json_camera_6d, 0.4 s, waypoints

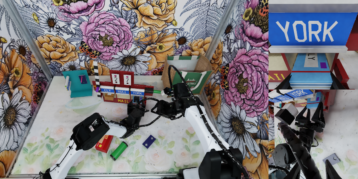R 114 115 818, -58 23 78, 80 34 49, 42. L 19 78 996, 12 -66 74, 99 9 -7, 59. Camera 885, 1 -65 -76
{"right": {"position": [0.114, 0.115, 0.818], "rotation": [0.152, -0.910, 0.386, 0.801, 0.342, 0.491], "gripper": 0.042}, "left": {"position": [0.019, 0.078, 0.996], "rotation": [0.022, -0.745, -0.667, 0.993, 0.094, -0.072], "gripper": 0.059}}

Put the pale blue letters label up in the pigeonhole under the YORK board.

{"right": {"position": [0.114, 0.115, 0.818], "rotation": [0.151, -0.910, 0.386, 0.801, 0.342, 0.492], "gripper": 0.042}, "left": {"position": [0.019, 0.070, 1.010], "rotation": [0.021, -0.745, -0.666, 0.992, 0.099, -0.079], "gripper": 0.049}}
